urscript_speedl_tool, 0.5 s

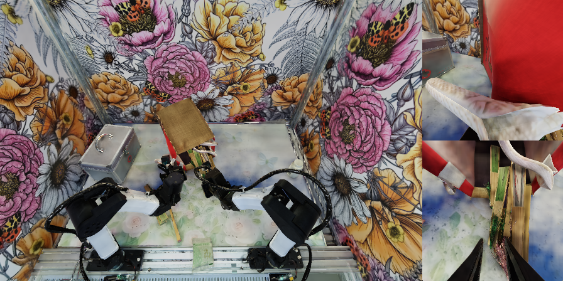R -17 814 443, -37 64 67, 87 -1 49, 35. L -170 741 493, -13 18 98, 97 -16 16, 9. Camera 878, 0 76 65, 100 0 0

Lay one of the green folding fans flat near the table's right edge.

speedl(in_tool([0.000, 0.000, 0.000, -0.01, -0.01, 0.00]), a=5) # right
rq_move(157) # right
speedl(in_tool([-0.017, -0.010, 0.001, -0.02, 0.02, -0.06]), a=5) # left
rq_move(255) # left
